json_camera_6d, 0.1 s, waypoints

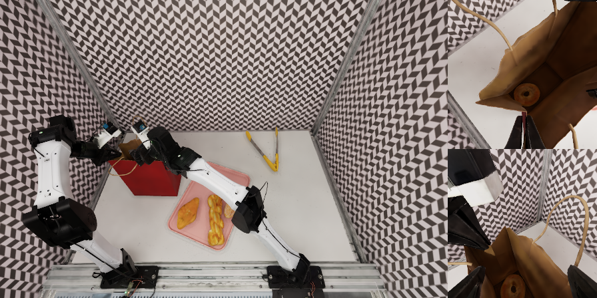R -311 -18 766, -78 -23 58, 57 -64 51, 92. L -408 19 777, 44 13 89, 73 53 -44, 2. Camera 878, -2 -63 -78
{"right": {"position": [-0.311, -0.018, 0.766], "rotation": [-0.254, -0.732, -0.632, 0.573, -0.640, 0.512], "gripper": 0.092}, "left": {"position": [-0.408, 0.019, 0.777], "rotation": [0.524, -0.840, -0.138, 0.728, 0.526, -0.440], "gripper": 0.002}}

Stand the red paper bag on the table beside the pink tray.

{"right": {"position": [-0.298, -0.028, 0.740], "rotation": [-0.258, -0.733, -0.630, 0.569, -0.642, 0.514], "gripper": 0.093}, "left": {"position": [-0.407, 0.019, 0.777], "rotation": [0.522, -0.842, -0.135, 0.735, 0.525, -0.430], "gripper": 0.001}}
